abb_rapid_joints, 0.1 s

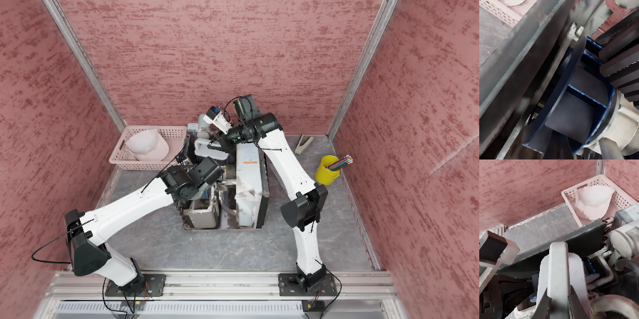R joints 28 119 138 -66 -43 -19, 381 32 332, 12 83 -55, 92 -30 -25, 15. L joints -52 91 87 -61 -34 -78, 301 77 227, 65 8 -75, 45 -84 30, 0. Camera -121 -68 885, 62 0 -79, 0 -100 0
T_ROB_R: MoveAbsJ [28.2,118.6,137.5,-65.8,-43.1,-19.0], vmax, fine, tool0;
T_ROB_R: g_MoveTo 15.2;
T_ROB_L: MoveAbsJ [-51.7,90.9,87.4,-61.0,-34.5,-77.6], vmax, fine, tool0;
T_ROB_L: g_MoveTo 0.0;

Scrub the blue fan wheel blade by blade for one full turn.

T_ROB_R: g_MoveTo 0.0;
T_ROB_L: MoveAbsJ [-50.7,92.9,88.2,-61.7,-34.6,-77.6], vmax, fine, tool0;
